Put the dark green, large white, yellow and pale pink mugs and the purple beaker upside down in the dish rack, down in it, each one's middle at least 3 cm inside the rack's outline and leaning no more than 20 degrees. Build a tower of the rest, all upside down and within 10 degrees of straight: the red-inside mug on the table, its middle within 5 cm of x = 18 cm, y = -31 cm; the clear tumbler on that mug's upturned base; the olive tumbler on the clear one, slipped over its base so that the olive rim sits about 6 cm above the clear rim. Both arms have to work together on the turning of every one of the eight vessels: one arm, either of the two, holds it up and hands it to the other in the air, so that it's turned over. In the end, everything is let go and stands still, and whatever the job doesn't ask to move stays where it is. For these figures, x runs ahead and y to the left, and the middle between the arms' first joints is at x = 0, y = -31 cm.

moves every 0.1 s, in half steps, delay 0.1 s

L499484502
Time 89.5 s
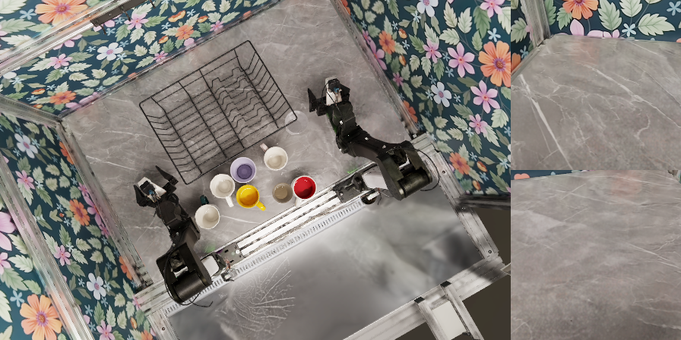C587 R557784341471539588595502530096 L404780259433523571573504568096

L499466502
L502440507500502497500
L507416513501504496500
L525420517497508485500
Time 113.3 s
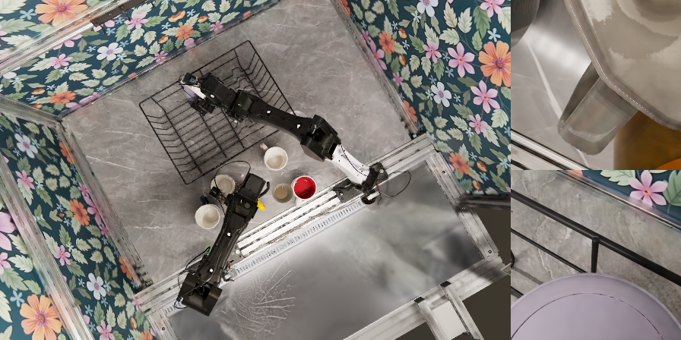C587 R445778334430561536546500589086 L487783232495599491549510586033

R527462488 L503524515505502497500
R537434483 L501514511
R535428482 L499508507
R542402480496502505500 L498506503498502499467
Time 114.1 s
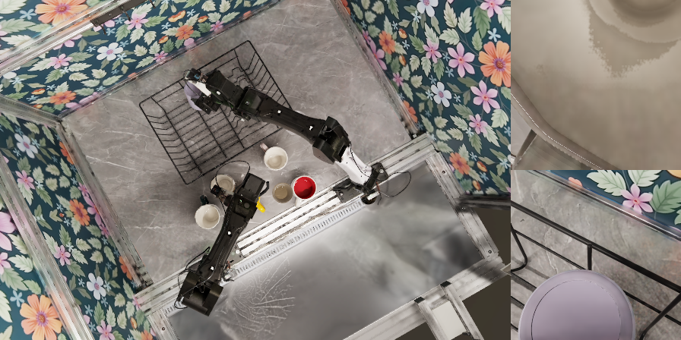C587 R451765332429561535547503588086 L488786234498600495550506586006

R546436478468510528510 L497506500499500502495
R543422481463510537510 L497506500
R542410480461510543506 L497488500
R542406477460510547500 L499470502
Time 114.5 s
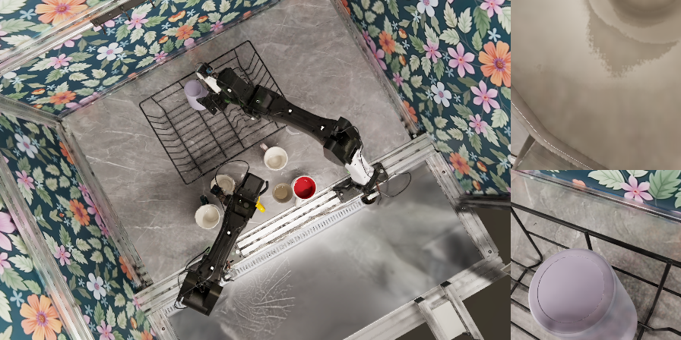C587 R458761331426559531551520584095 L488786234498600494550506586006

R542410470457508548500 L501442511504498498495
R543412465457506548500 L503416518509496492495
R544416464458504546500 L511396534519492482495
R547420461458502543500 L515390542527490476495
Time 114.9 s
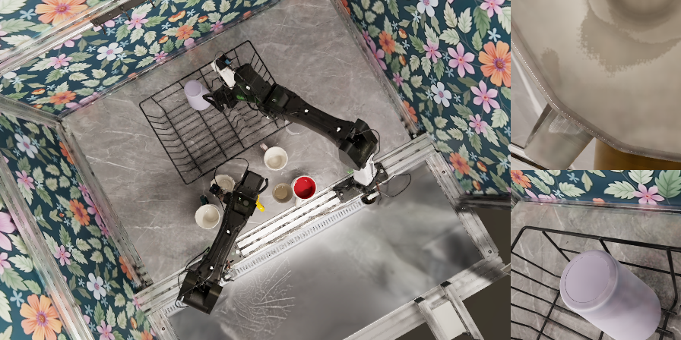C587 R465753329417550525550546574095 L487782235498600494549506587006

R537430466467500535500 L516406531524492476495
R537432463468498533500 L519404533528492471495
R541438461468498533500 L520400539531490468495
R541448461470498528500 L522404540532492469495
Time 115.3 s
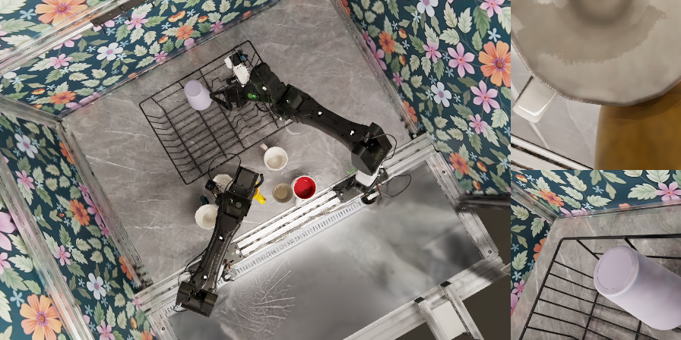C587 R471746326411540519543565563095 L487772241506600502544495590006

R547444461469496529500 L522392546539492467495
R549440457471496530500 L522384546543492465495
R551448456470494528500 L521386545542494467495
R553450453470494528500 L521376545546494465495
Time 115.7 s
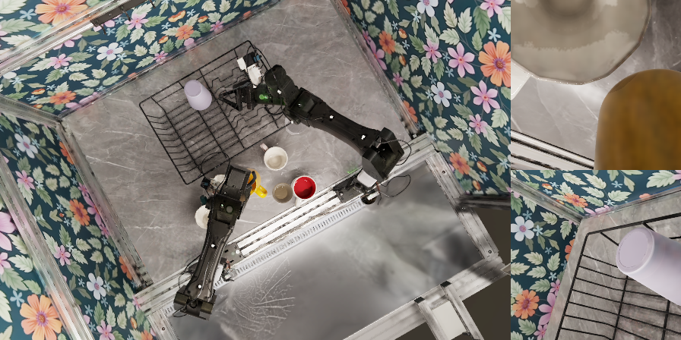C587 R477742322407533514535578551095 L487763246515598513537482591006

R553450450469492529500 L521368545549494465495
R553458450469492526500 L519368543549496465495
R558458446467490525500 L517358547553496466495
R562458442467488525500 L517354547557496464495
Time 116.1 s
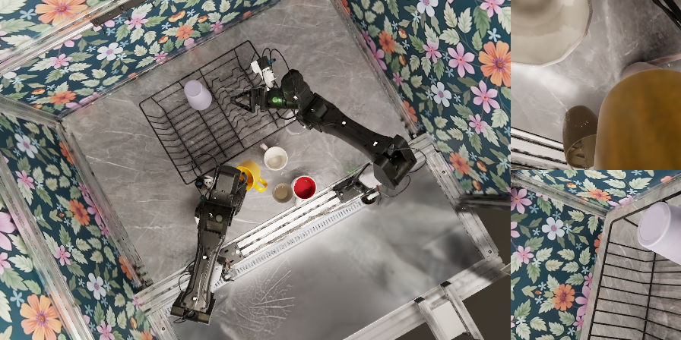C587 R485739317403524508526589538095 L487752250523594526530468590006

R559462442468488523500 L519360543556498468495
R561466436467486522500 L522370556560500466495
R566472430466484524500 L525378571565500467495
R561478436469484519500 L525388571561500469495
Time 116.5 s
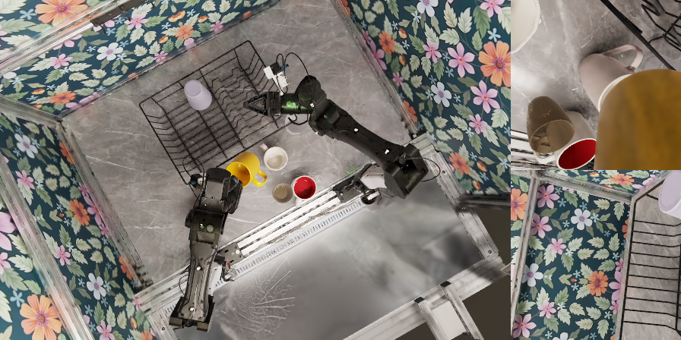C587 R493736310401516502516596524095 L486742255530587539523453585006

R562480435471484518500 L527408585563500469495
R561480433471482518500 L530426593566502468495
R555488437473484514500 L529432592564502471495
R549492442476484511500 L530430601571504469495
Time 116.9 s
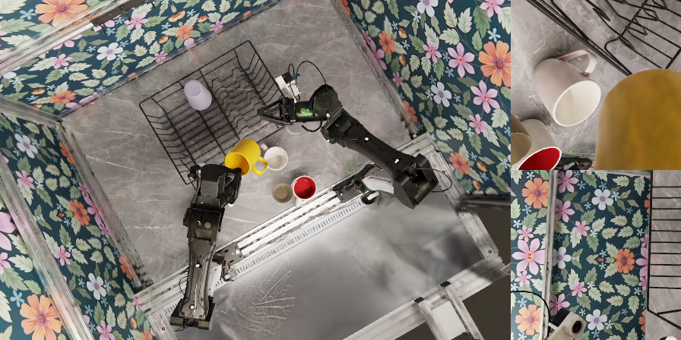C587 R502735302400508494507599509095 L486743264535578551517441579006

R544492448480486509500 L531418609579504468495
R536494457485488509500 L529414595575506470495
R525494469491492505500 L525410587578506470495
R515494478496494505500 L526402582582508471495
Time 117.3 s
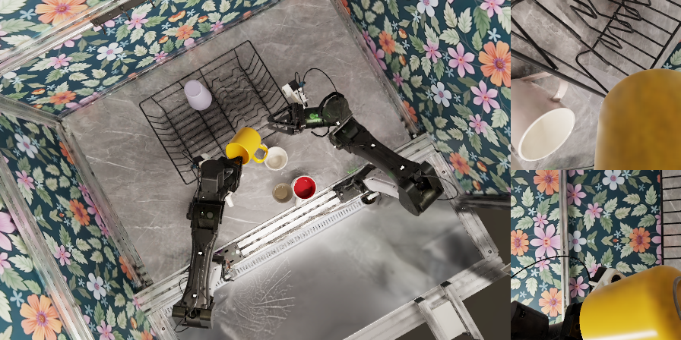C587 R508734297401503489503600499095 L487750273539568562510429570006

R511496483 L525400571577508474495
R511500486 L524396560580508474495
R511502486 L520388555584510475495
R510502487 L518386545580510477495
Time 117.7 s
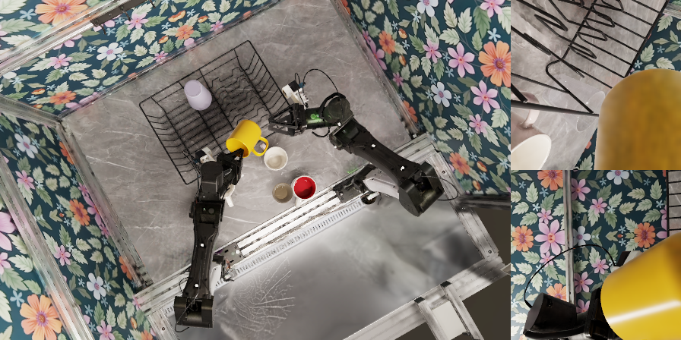C587 R508734296401502487502600498095 L487755280543554572504419558006

R509500489 L517382534577510480495
R505498494 L520374526577512480495
R502500497 L519374518578512483495
L519374515569512484495
